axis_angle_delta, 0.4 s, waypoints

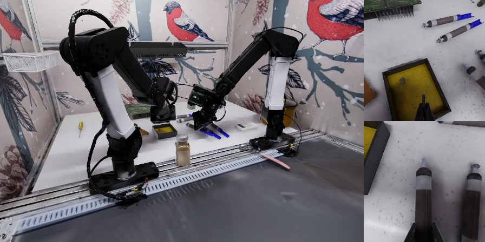R 204 -52 39, 54 12 -83, 24 -97 1, 18. L 245 88 84, 69 -36 -64, -40 -91 8, 3. Camera -511 336 390, 85 -37 -37, -40 -92 0

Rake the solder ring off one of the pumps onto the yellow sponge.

right position: 0.8 0.1 -1.0; rotation: 0.28 -0.70 -0.66 5.0; gripper: 0.0
left position: -0.2 0.1 -0.2; rotation: 0.11 0.84 0.53 0.3; gripper: 0.0
